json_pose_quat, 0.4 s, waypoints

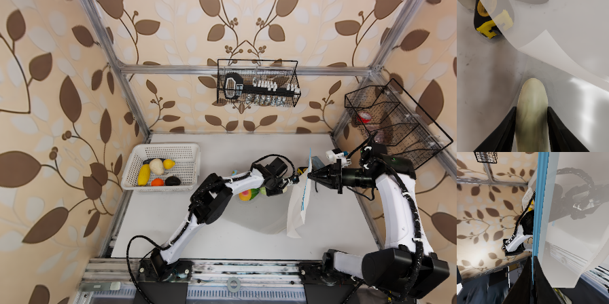R 238 -210 323, 30 86 -41, -15 -38 -91, 3. L 347 -162 41, 22 -45 -87, -97 -9 -21, 44. Camera -123 62 889, 63 1 -78, 1 -100 0
{"right": {"position": [0.238, -0.210, 0.323], "rotation": [0.537, -0.826, 0.149, -0.085], "gripper": 0.003}, "left": {"position": [0.347, -0.162, 0.041], "rotation": [0.087, 0.697, -0.669, 0.245], "gripper": 0.044}}

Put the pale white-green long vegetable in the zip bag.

{"right": {"gripper": 0.000}, "left": {"position": [0.349, -0.166, 0.050], "rotation": [0.081, 0.692, -0.668, 0.263], "gripper": 0.040}}
